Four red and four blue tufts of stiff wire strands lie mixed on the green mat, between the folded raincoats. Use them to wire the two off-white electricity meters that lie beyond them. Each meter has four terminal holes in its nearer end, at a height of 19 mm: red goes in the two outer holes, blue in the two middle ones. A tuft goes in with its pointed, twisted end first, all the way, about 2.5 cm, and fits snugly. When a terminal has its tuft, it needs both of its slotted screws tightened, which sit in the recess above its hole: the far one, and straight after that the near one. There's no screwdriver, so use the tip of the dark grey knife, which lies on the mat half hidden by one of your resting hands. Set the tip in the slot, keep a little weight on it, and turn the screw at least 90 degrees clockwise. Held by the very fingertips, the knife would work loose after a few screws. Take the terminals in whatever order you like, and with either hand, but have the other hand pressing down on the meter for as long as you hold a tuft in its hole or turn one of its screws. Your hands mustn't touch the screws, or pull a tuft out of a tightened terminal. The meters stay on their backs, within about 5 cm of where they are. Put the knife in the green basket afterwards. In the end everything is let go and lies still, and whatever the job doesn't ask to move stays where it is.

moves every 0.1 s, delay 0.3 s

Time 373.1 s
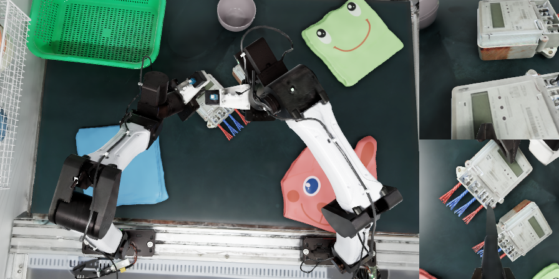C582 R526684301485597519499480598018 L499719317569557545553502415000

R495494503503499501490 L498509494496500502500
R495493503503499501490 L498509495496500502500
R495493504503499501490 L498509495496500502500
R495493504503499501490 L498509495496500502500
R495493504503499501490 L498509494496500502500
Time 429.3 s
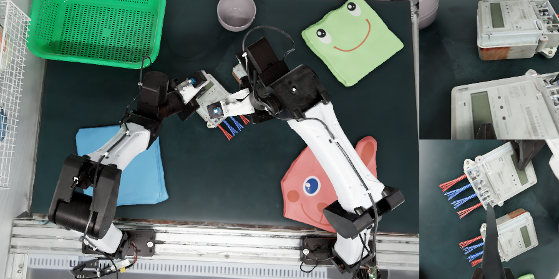C582 R527684301484597520482478596018 L499719317570556544553501415000

R501500500499505500490 L498509495496500502500
L498509495496499502500
L498509495496499502500
L498509495496500502500
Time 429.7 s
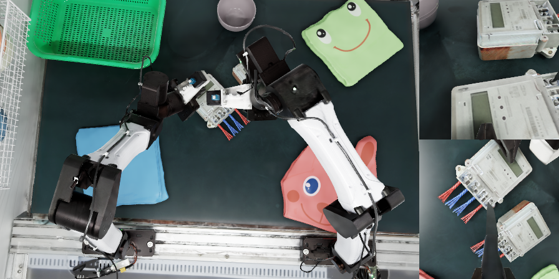C582 R527684302484597520498480598018 L499719317570556544553501415000

L497509495496499502500
L497509495496499502500
L498509495496500502500
L497509495496500502500
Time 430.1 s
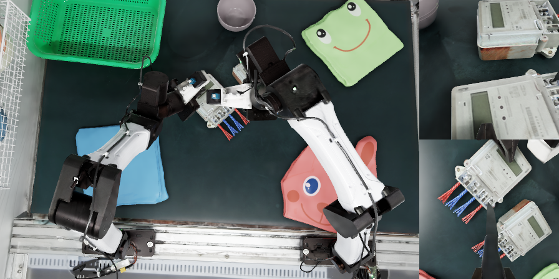C582 R527684302484597519499480598018 L499719317570556544553501415000

L498509495496500502500
R500498500 L498509495496500502500
R500498500 L498509495496500502500
R498500500 L498509495496499502500
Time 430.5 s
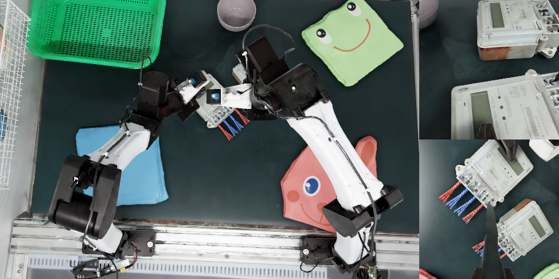C582 R527685302485597519499481598018 L499719317570556544553501415000

R497501500 L498509495496500502500
R496503500497514503490 L498509495496500502500
R496505501495528505490 L497509495496499502500
R498505502491548509490 L498509495496500502500
R499505502489562512490 L498509495496500502500
R500505502487572514490 L498509495496500502500
R500505501487577515490 L498509495496500502500
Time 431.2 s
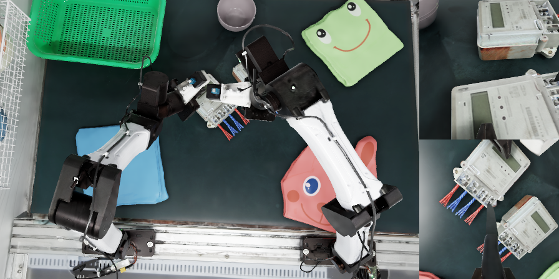C582 R527685302485597518520485597018 L499719317570556544553501415000

R499506500486580516490 L498509495496499502500
R500506500486581516490 L498509495496499502500
R500506499487573515490 L498509495496500502500
R500506499489565513490 L497509495496499502500
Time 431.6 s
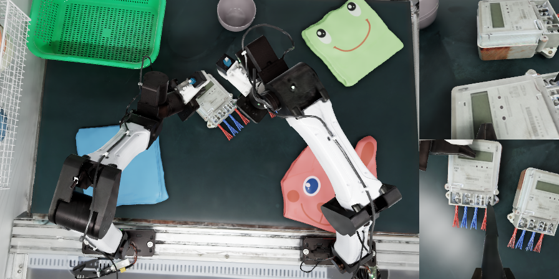C582 R528685302486597518579501562018 L499719317570556544553501415000

R499506499492544509490 L497509495496499502500
R499506500495527506490 L498509495496500502500
R499506500497514503490 L497509495496499502500
R499506500498507502490 L497509495496500502500
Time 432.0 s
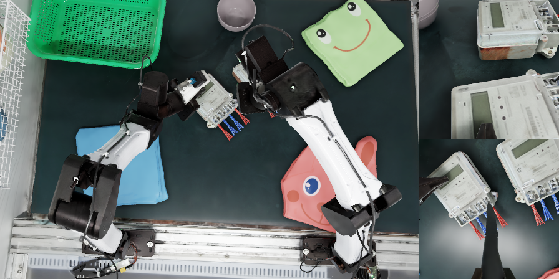C582 R528685301485597517599515502018 L499719317570556544553501415000

R499505500498504501490 L498509495496500502500
R499506500 L498509495496500502500
R499505500 L498509495496500502500
R499505500 L498509495496499502500
